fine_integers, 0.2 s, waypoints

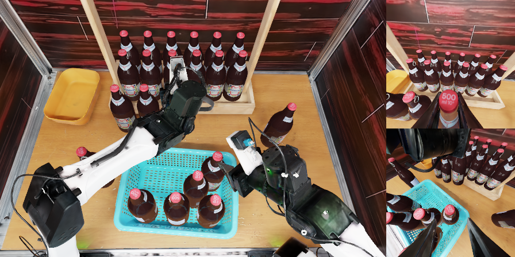R 229 -129 275, 64 51 -57, 62 -79 0, 56. L 465 4 298, 96 7 -25, 9 -100 5, 29. Camera -7 -12 867, 48 -4 -88, -1 -100 3
22855,-12907,27496,-24062,-8375,-12562,5590,46486,417,29788,-24738,-1537,-19102,2873

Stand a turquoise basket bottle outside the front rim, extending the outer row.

22916,-12342,26861,-23740,-8722,-12499,5654,46785,1736,29491,-24060,-1994,-18518,0
